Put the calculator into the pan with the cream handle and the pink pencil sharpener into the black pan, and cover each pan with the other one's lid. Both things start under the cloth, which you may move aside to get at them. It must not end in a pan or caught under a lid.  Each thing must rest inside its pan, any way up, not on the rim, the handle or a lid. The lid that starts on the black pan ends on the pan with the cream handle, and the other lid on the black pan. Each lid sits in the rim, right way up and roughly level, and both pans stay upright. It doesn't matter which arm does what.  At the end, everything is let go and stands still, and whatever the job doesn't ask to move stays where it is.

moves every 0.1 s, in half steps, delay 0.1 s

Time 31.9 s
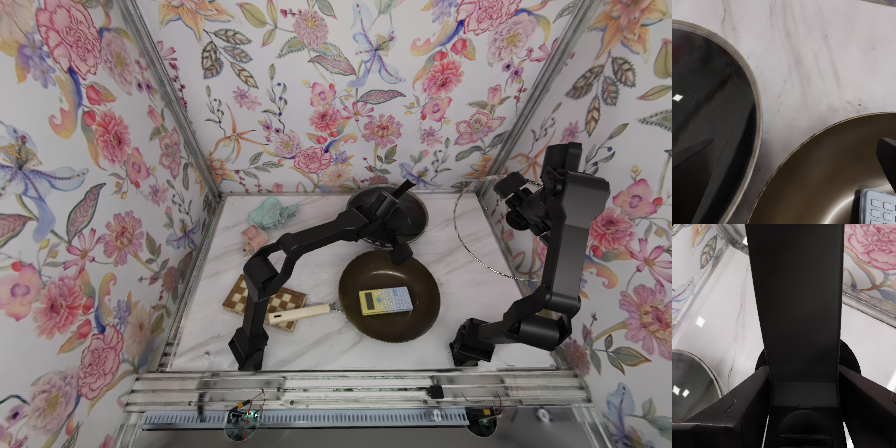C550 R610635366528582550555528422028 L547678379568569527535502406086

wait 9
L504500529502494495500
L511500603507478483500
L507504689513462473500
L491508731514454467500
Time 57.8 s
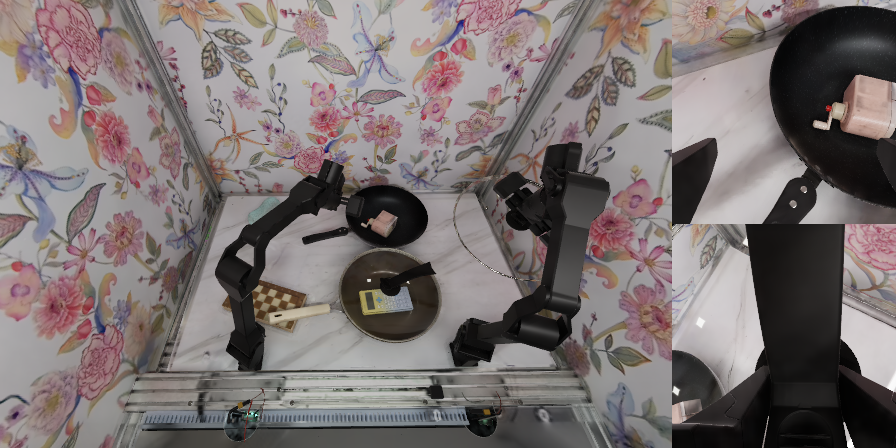C550 R610635366528582550555528422028 L495666411530572563592495462086

L483488493
L504502498
hold
hold
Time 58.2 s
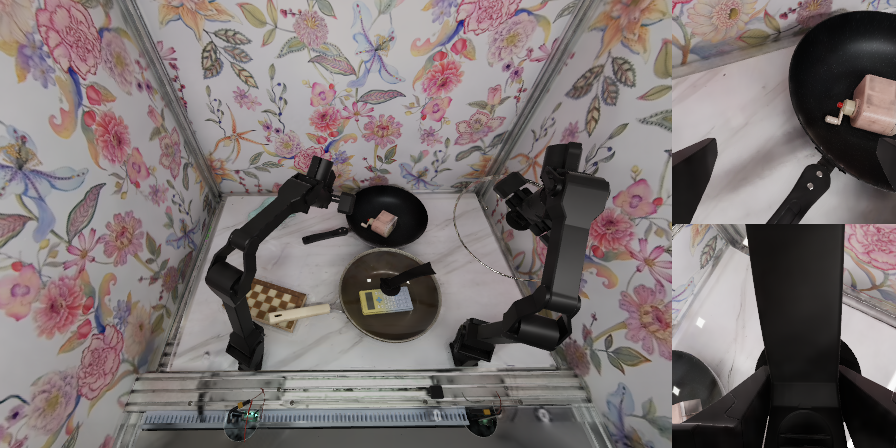C550 R610635366528582550555528422028 L491663409529572563593495464086

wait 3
R498502508498498501490
R491506534497492499490
R478514570496482500490
R459526603492472502490
R439538628490464503490
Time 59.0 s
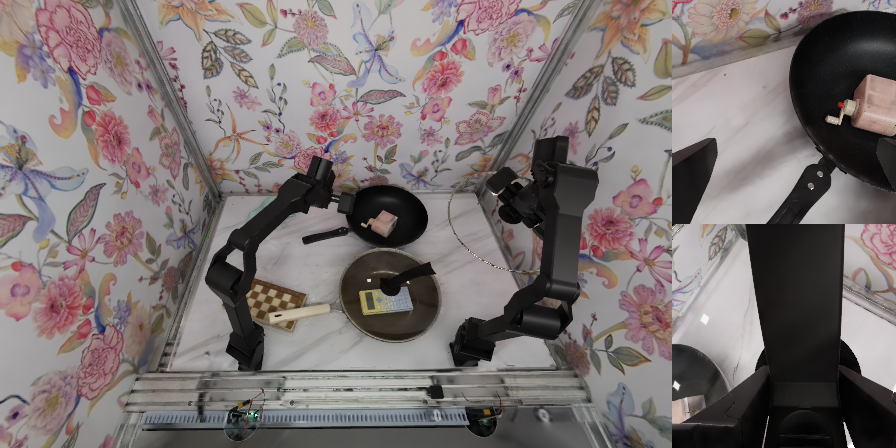C550 R608637376524583550561527425028 L491663409529572563593495464086

R415554642488458502490
R390570647488456499490
R366586641488454499490
R347596626487454500490
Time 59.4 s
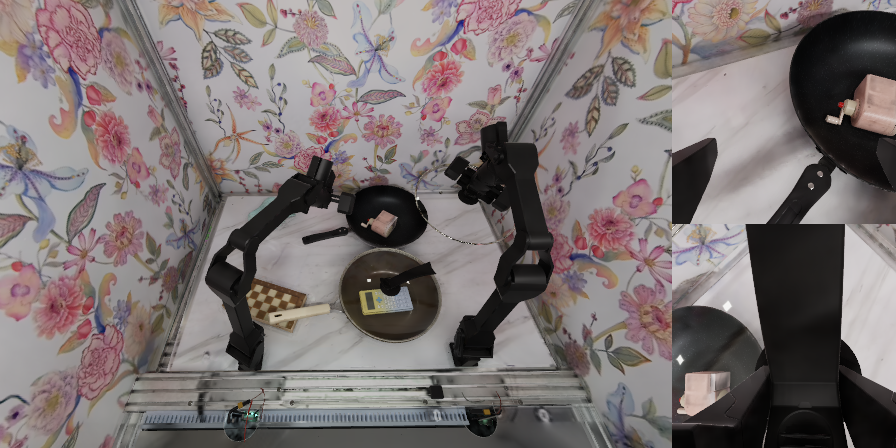C550 R589649403509588547580522444028 L491663409529572563593495464086

R336606605487454500490
R333608582488456499490
R345604557490462498490
R365592535492468498490
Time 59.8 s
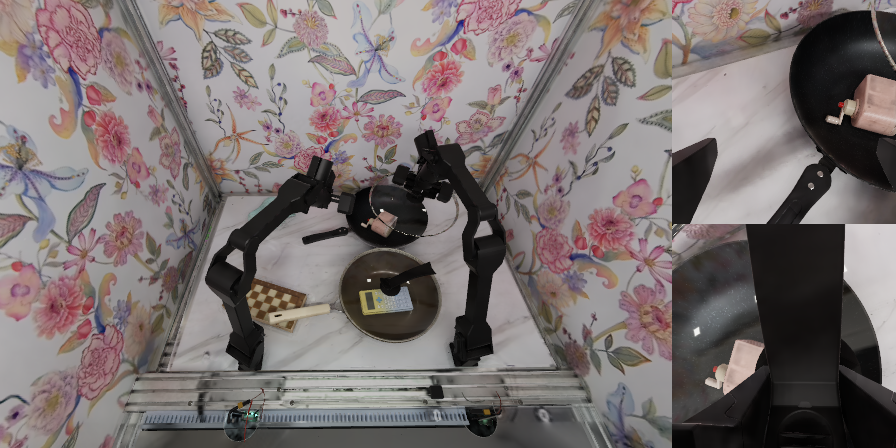C550 R556672422496592539594517469028 L491663409529572563593495464086

R398570518495476498490
R438540508497486499490
R477512503
hold
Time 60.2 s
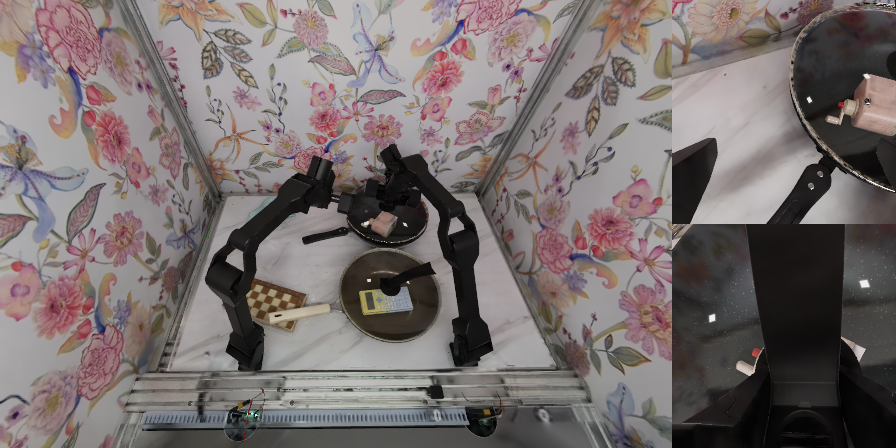C550 R539685425491593534597515483028 L491663409529572563593495464086

R503496501
R500496500
hold
hold
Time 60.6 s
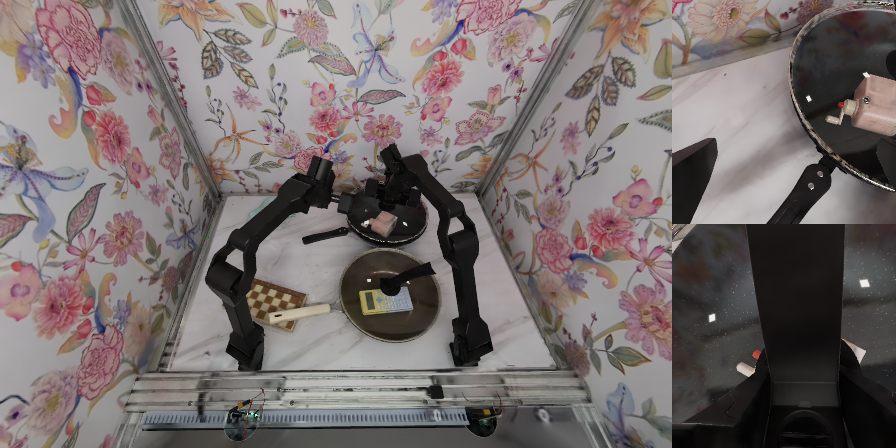C550 R539685426492593535597515483028 L491663409529572563593495464086

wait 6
R501502502
R504506503
R505508504
R502508504
R500508504
R502512504
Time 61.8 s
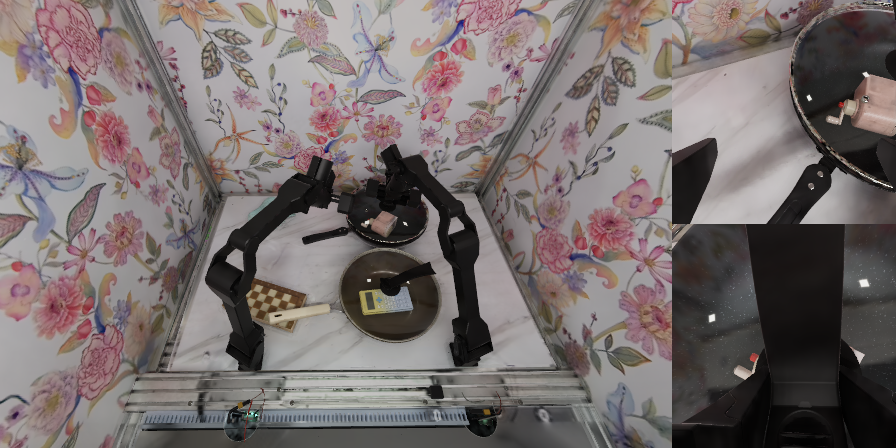C550 R539686426492593535597515482028 L491663409529572564593495464086

R501512502
R500510500
R499506503
R499506503
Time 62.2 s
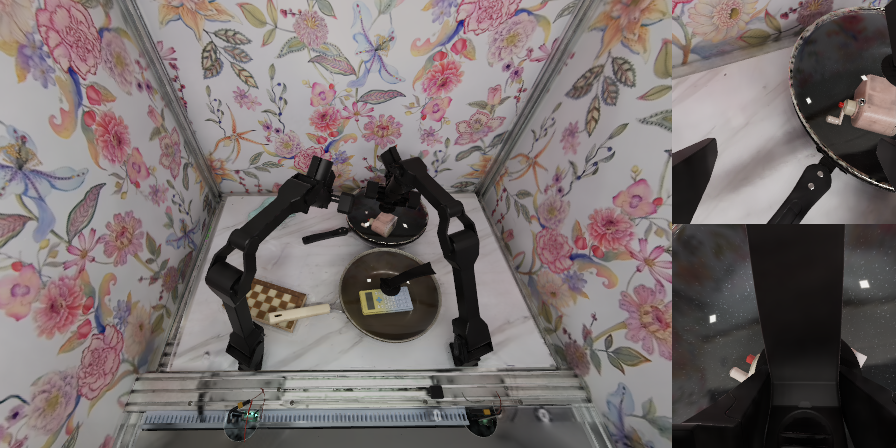C550 R539688427492593535597515482028 L491663409529572564593495464086

R500508500
R500508500
R500506500
R500510500
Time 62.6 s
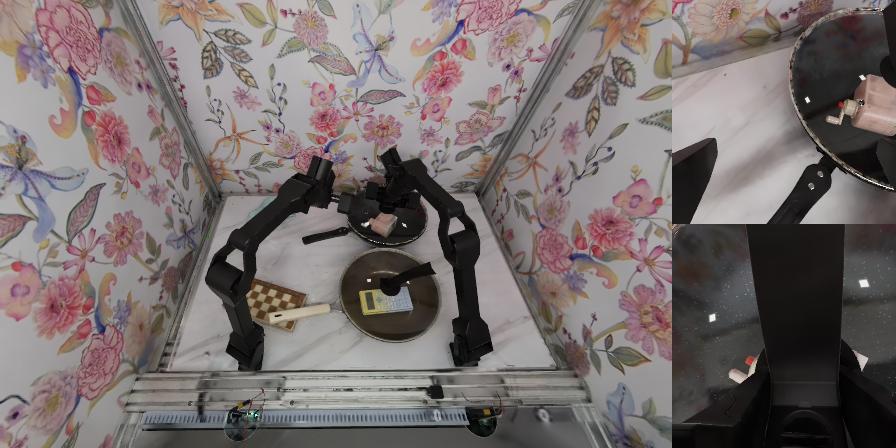C550 R539689427492593535597515483028 L491663409529572564593495464086

R500500500
R500500500
hold
R500504500
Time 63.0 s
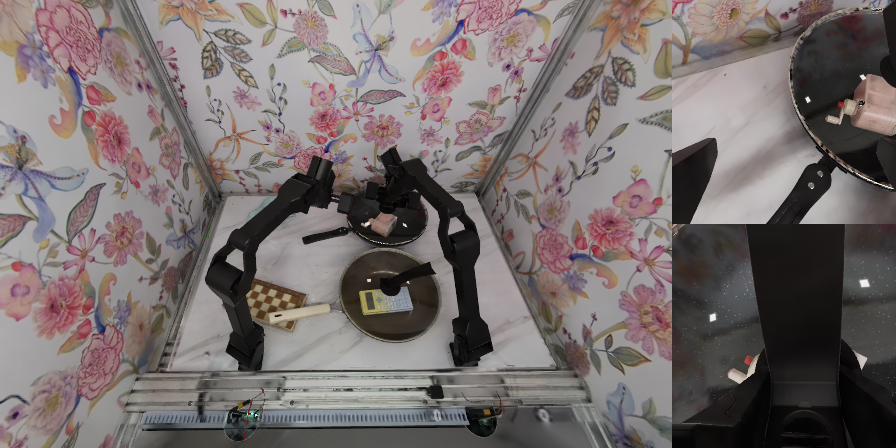C550 R540689427492593535597515483028 L491663409529572564593495464086

R500504500
hold
R500502500500500500540
R500504500500500500540
R500498500500500500540
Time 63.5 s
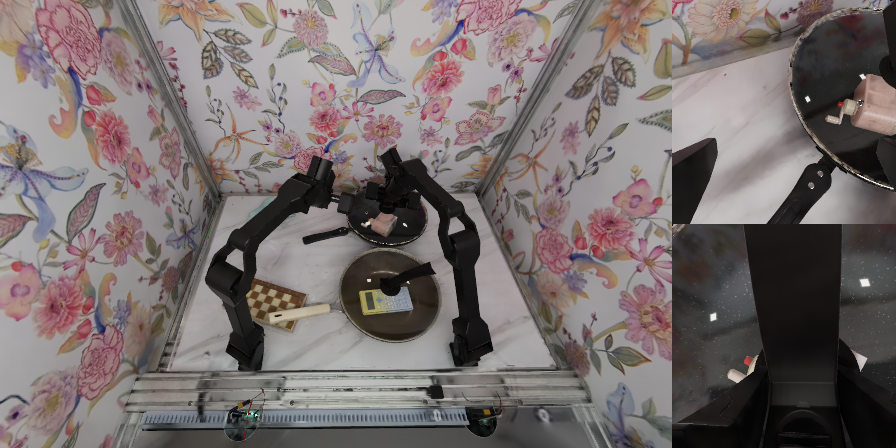C550 R540689427491593536597516483041 L491663409529572564593495464086

R501500497497500499533
R508460494499500498514
R512422489500500500507
R533408473503506501500
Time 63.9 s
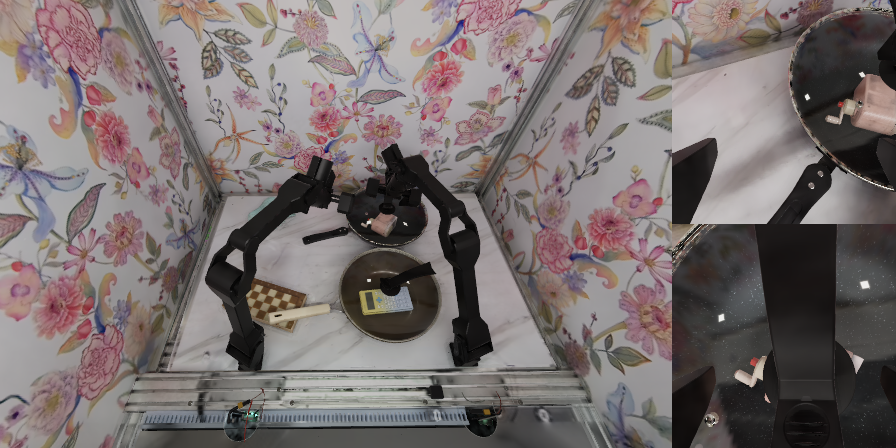C550 R540683427491593537597516483087 L491663409529572564593495464086

R553416459503510501500
R561424452503510501500
R565422452503510501500
R539456470500506500500
